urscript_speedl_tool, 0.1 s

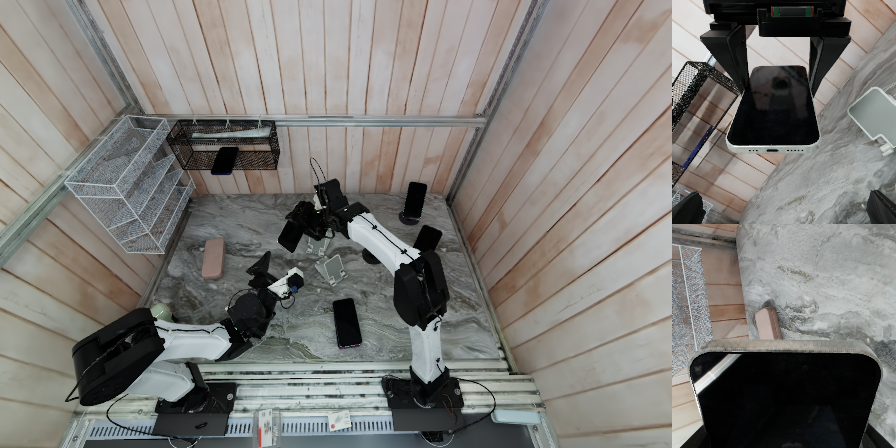R -119 669 556, -72 60 34, 60 79 -11, 71. L -160 690 425, 20 -2 98, 61 79 -11, 93. Camera 888, 0 77 64, 100 0 0

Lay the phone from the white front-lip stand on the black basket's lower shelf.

speedl(in_tool([0.000, 0.000, 0.000, 0.00, 0.00, 0.00]), a=5) # right
rq_move(172) # right
speedl(in_tool([0.000, 0.000, 0.000, 0.00, 0.00, 0.00]), a=5) # left
rq_move(1) # left
